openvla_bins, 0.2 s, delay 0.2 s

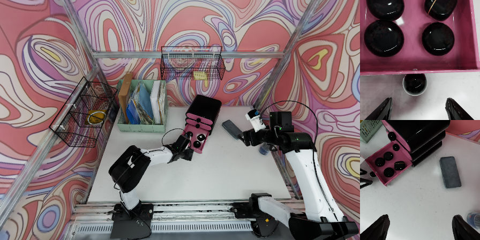R 323 66 712, -27 -1 96, 92 -30 25, 73. L 44 201 926, 38 17 91, 88 22 -41, 62. Camera 881, 0 -64 -77

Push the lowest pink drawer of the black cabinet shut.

128 128 128 128 128 128 196 128 128 128 128 128 128 167
